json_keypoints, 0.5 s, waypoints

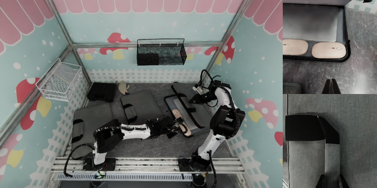R 389 -339 168, 25 55 -80, 27 -83 -49, 18. L 200 -200 120, 30 -76 -57, -93 -37 0, 0. Camera -124 34 883, 63 1 -77, 1 -100 0
{"right": {"points": [359.4, -404.3, 264.2, 384.0, -322.8, 177.5, 394.2, -354.5, 159.0]}, "left": {"points": [163.4, -108.1, 188.5, 190.3, -203.2, 119.7, 208.9, -195.9, 119.8]}}

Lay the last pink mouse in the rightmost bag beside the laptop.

{"right": {"points": [341.8, -351.4, 221.2, 377.4, -302.6, 117.0, 383.4, -321.1, 112.3]}, "left": {"points": [163.5, -109.1, 186.7, 190.5, -203.3, 116.8, 209.1, -196.0, 116.9]}}
